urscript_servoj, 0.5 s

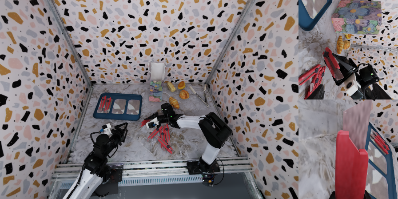R joints 34 103 51 16 -40 -71, 302 34 98, 15 88 -45, 73 21 65, 32. L joints -27 23 14 -4 9 -90, 222 165 186, 79 -57 -23, 21 -10 97, 62. Camera -113 73 882, 61 -8 -79, -9 -100 3
servoj([0.5996, 1.7994, 0.8820, 0.2868, -0.6957, -1.2426]) # right
rq_move(173) # right
servoj([-0.4626, 0.4064, 0.2413, -0.0738, 0.1567, -1.5626]) # left
rq_move(94) # left

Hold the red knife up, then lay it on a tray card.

servoj([0.6502, 1.9561, 0.8495, 0.9097, -0.7304, -1.3358]) # right
rq_move(255) # right
servoj([-0.6685, 0.4248, 0.2031, -0.0382, -0.0087, -1.8417]) # left
rq_move(92) # left
